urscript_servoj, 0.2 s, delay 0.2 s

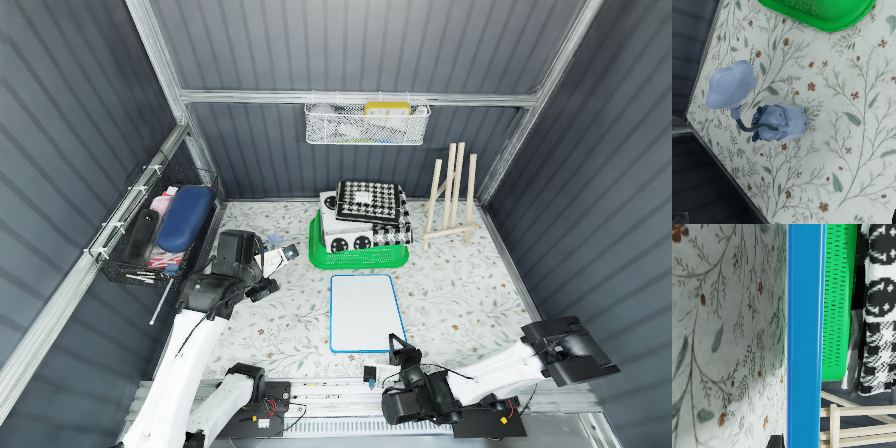R joints 100 81 25 -14 72 -16, 118 -75 87, 92 26 -30, 31 2 95, 6. L joints -12 52 67 -61 -6 56, 247 269 266, 69 -6 -72, -67 -43 -60, 88. Camera -131 90 864, 65 -1 -76, -1 -100 1
servoj([1.7378, 1.4160, 0.4353, -0.2527, 1.2637, -0.2857]) # right
rq_move(238) # right
servoj([-0.2139, 0.9104, 1.1651, -1.0613, -0.1020, 0.9804]) # left
rq_move(5) # left

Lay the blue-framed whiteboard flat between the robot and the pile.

servoj([1.7626, 1.4880, 0.4398, -0.2823, 1.1782, -0.2332]) # right
rq_move(192) # right
